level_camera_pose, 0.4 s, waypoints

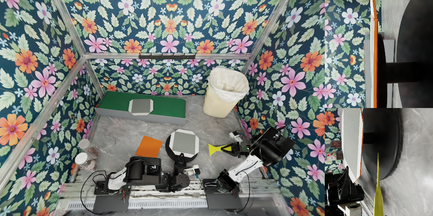R 378 789 329, -88 42 22, 43 90 1, 7. L 130 818 303, 28 9 95, -2 100 -9, 2. Camera 898, 1 77 64, 100 -1 0
R594697332412542522543590501007 L533705326528509595498600491002

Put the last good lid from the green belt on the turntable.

R593694331410538520538592498000 L532705326528509596498600491031
